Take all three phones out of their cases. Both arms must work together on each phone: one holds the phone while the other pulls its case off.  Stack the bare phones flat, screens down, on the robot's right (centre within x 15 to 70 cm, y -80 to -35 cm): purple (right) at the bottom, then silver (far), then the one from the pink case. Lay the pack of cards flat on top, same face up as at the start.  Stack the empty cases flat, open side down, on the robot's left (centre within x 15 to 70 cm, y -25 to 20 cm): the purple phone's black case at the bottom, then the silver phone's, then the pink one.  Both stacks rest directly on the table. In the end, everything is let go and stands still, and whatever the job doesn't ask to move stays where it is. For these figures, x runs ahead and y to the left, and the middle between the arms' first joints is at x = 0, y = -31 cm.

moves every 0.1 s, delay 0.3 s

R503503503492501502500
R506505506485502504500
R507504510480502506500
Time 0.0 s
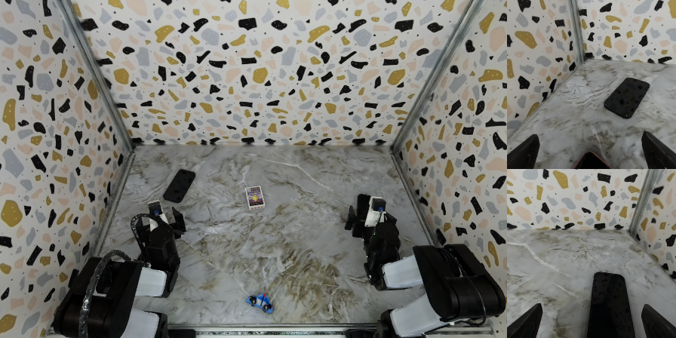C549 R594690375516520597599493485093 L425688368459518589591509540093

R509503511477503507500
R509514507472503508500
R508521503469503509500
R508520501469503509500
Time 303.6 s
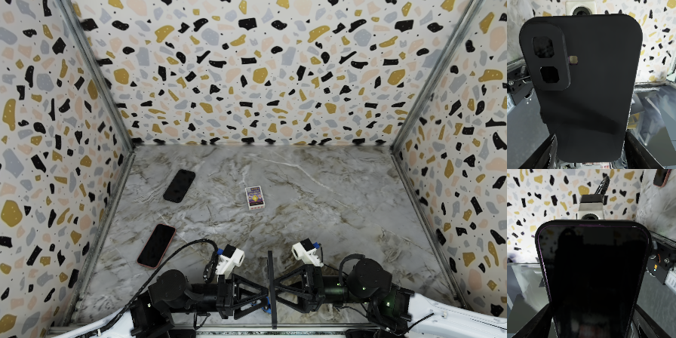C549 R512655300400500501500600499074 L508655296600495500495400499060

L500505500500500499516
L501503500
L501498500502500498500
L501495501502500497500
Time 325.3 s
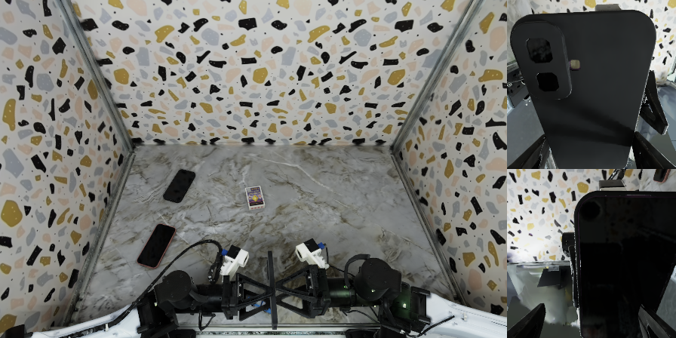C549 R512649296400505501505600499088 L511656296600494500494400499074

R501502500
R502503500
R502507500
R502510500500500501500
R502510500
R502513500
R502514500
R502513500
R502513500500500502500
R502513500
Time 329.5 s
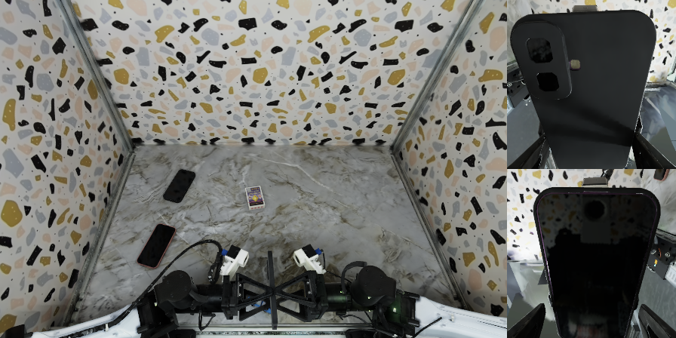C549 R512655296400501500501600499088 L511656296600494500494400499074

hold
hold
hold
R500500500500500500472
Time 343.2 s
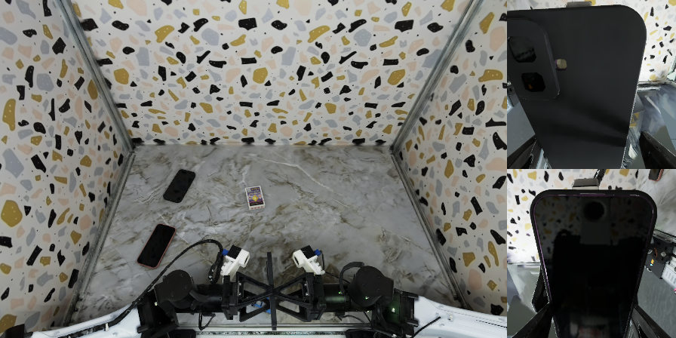C549 R512657296400503501503600498073 L511656295600494499494400499088

R500497500 L500503502
R500498501 L500503501
R500498500 L500503500
R500498500 L500503500
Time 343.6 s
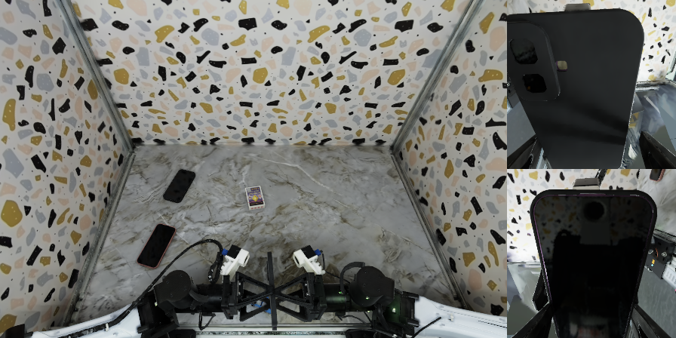C549 R512656296400503501503600498073 L511655295600493500493400499088

R500498500 L500503499
R500498501 L500503499
L500503499
L500502499
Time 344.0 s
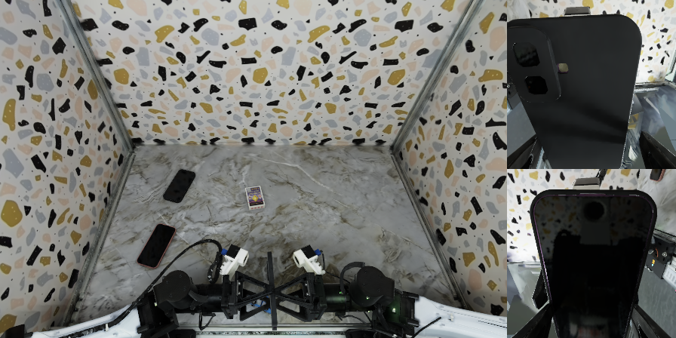C549 R512656296400503501503600498073 L511655296600493501493400499088

L500502499
L500502499
L500503499
L500503500
L500503500
L497503500
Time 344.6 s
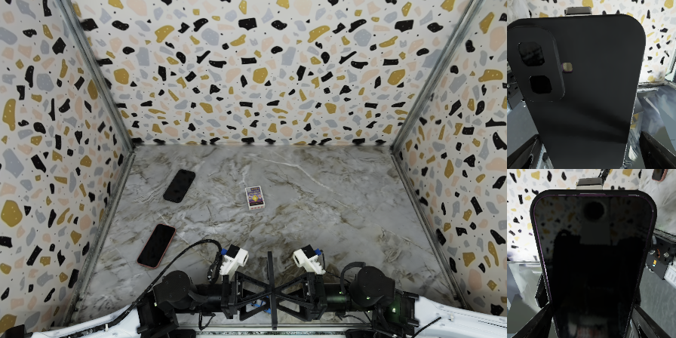C549 R512656296400502501502600499073 L511655296600493501493400498088

L495502500
L492503499
L491503500
L494503500
L497504500
L500505500498501503500
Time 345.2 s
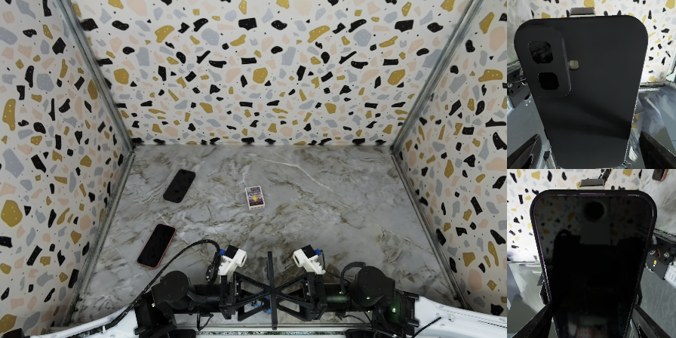C549 R512656296400502501502600499073 L509656296600493501493400498088

L500504501
L500502501
hold
hold
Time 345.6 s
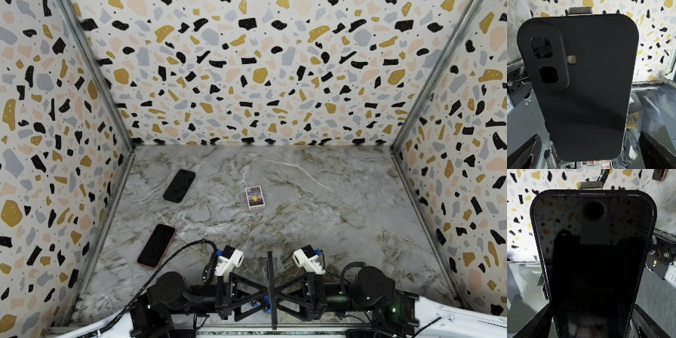C549 R512656296400502501502600499073 L508656295600494501494400498088

hold
hold
hold
L500498500500500500460
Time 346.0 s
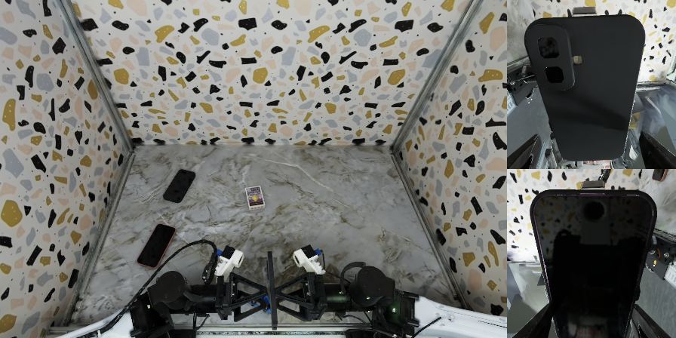C549 R512656296400502501502600499073 L508656295600495500495400499088

L501498500500500500460
L501498500500500499472
L500497500500500499492
L500496500
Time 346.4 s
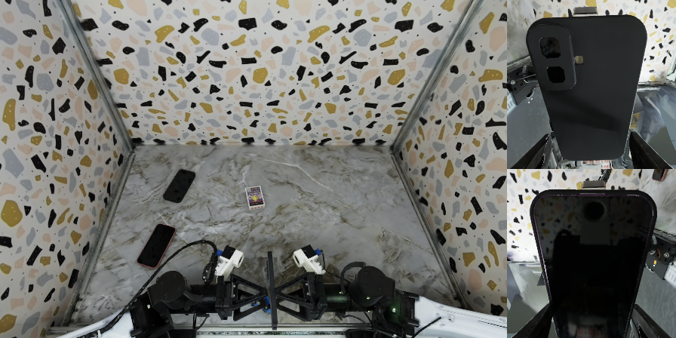C549 R512656296400502501502600499073 L508657295600495500495400499059

L500496500
L500496500
L500496500
L500496500
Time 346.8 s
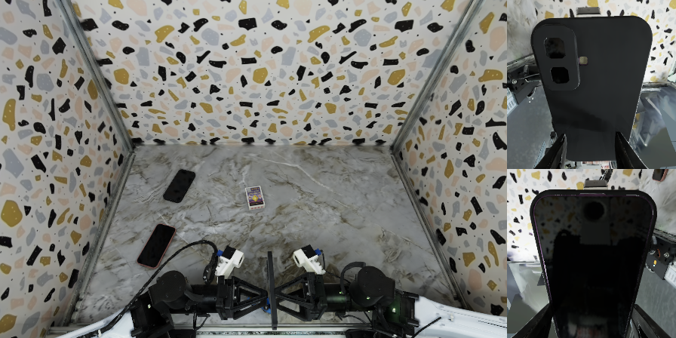C549 R512656296400502501502600499073 L508657296600496500496400500042

L500496500
L500496500
L500497500
L500498500
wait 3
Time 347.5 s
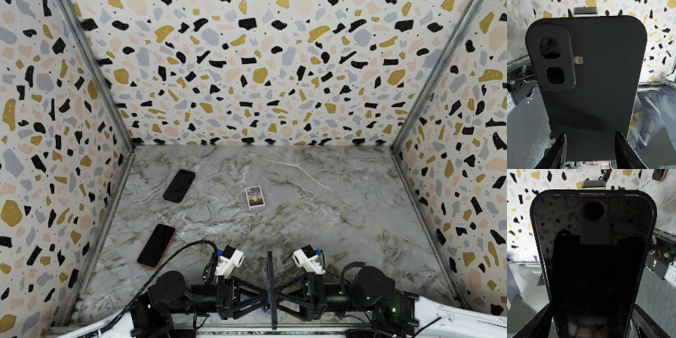C549 R512656296400502501502600499073 L508656296600495500495400500042

hold
L501499500
L503499500
L504499500
L504498500
L504497499
L504496500
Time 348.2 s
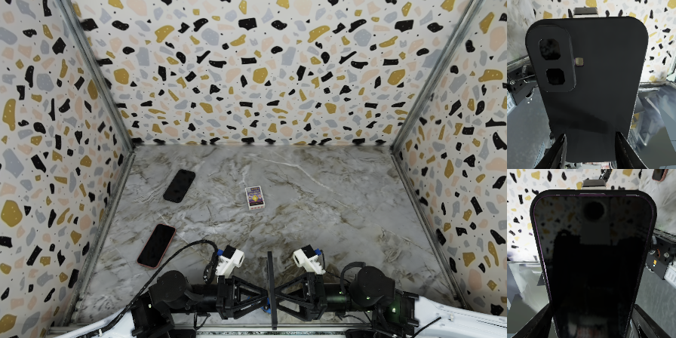C549 R512656296400502501502600499073 L509657296600495500495400500042

L505496500
L505496501
L505496500
L505496499
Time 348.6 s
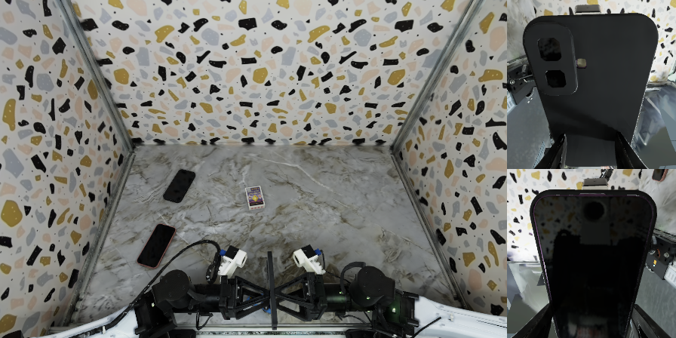C549 R512656296400502501502600499073 L510657296600495499495400500042

L505496499
L504497498
R499500498 L503496497
R499500498 L503496497
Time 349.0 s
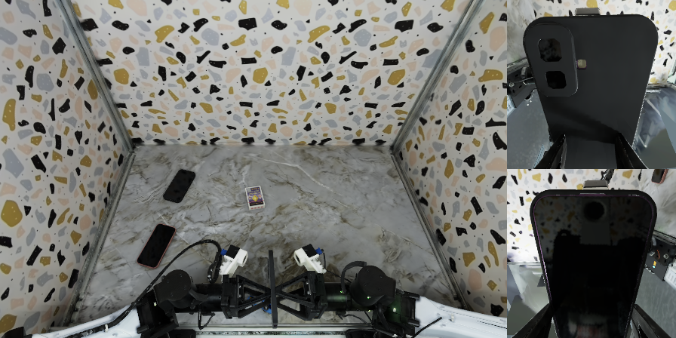C549 R512655297400502502502600499073 L511657296600495501495400500042

R499500498 L503497497
R498501498 L503497497
R498501498 L503496497
R498500498 L503496497
R499499498 L503496497
R499499498 L503497497
R499500498 L503496497
R499500498 L503497497
R499500498 L503497497
R498500498 L504496497
R498501498 L506496497
R498500498 L507496497
R499499498 L508496497
R498498498 L507496497
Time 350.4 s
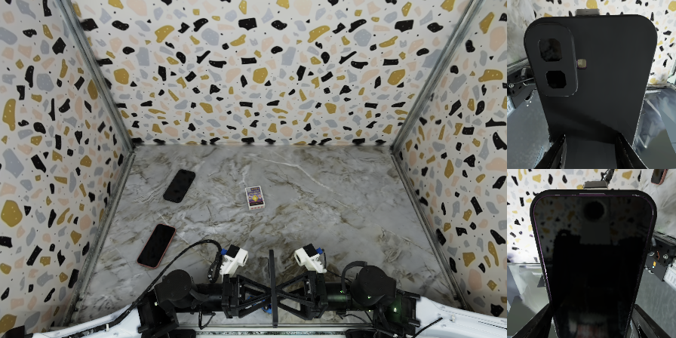C549 R513655297400502503502600499073 L511657297600495501495400500042

R497498497 L506496496
R497498496 L506496496
R497498497 L506496496
R497498497 L506496496
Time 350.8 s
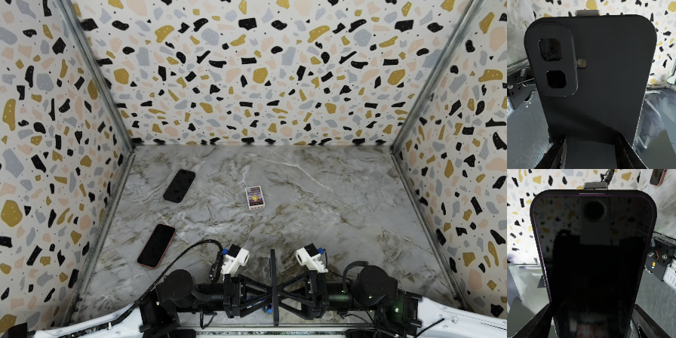C549 R513655297400502503502600499073 L512657297600495502495400500042

R496498497 L505496496
R496498497 L505496496
R496498497 L505496496
R496498497 L505496496
R496498497 L505496496
R496498497 L505496496
R496498497 L505496496
R496498497 L505496495
R496498497 L506496496
R496498497 L507496496
R496498497 L508496496
R496498496 L509496496
R496498496 L509496495
R496498496 L508496495
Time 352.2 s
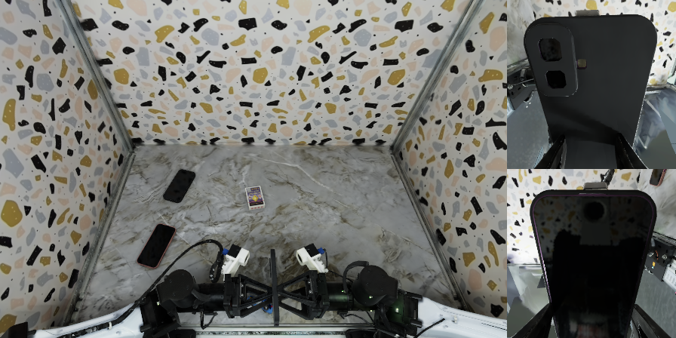C549 R513655297400502503502600498073 L512657297600495502495400500042

R496498496 L508496496
R495498496 L508496496
R495498496 L507496496
R495498496 L507496496
